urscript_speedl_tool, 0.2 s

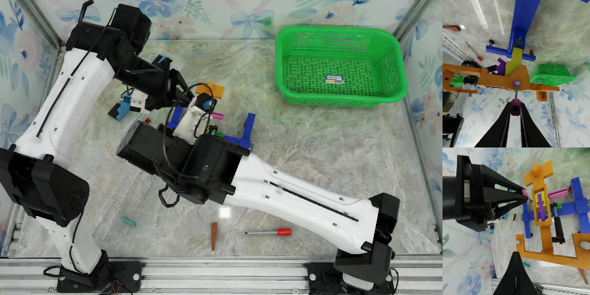R -106 564 258, -27 72 64, 80 54 -26, 0. L -79 592 367, 69 73 -3, 2 2 100, 17. Camera 844, -1 92 39, 100 1 0

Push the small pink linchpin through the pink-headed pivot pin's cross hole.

speedl(in_tool([0.000, 0.000, 0.000, 0.00, 0.00, 0.00]), a=5) # right
rq_move(255) # right
speedl(in_tool([0.009, 0.003, 0.010, 0.00, 0.00, 0.00]), a=5) # left
rq_move(255) # left
